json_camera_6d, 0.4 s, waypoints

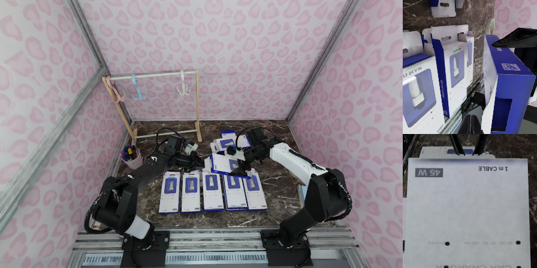R 139 151 804, -75 46 48, -4 -76 65, 89. L 15 149 795, 89 26 37, 46 -60 -66, 0. Camera 876, 0 -64 -77
{"right": {"position": [0.139, 0.151, 0.804], "rotation": [-0.665, -0.469, -0.581, -0.038, -0.756, 0.653], "gripper": 0.089}, "left": {"position": [0.015, 0.149, 0.795], "rotation": [-0.050, -0.756, 0.653, 0.456, -0.599, -0.659], "gripper": 0.000}}

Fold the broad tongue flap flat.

{"right": {"position": [0.155, 0.142, 0.813], "rotation": [-0.669, -0.493, -0.557, 0.021, -0.761, 0.649], "gripper": 0.087}, "left": {"position": [0.043, 0.117, 0.779], "rotation": [-0.088, -0.769, 0.634, 0.336, -0.622, -0.708], "gripper": 0.000}}
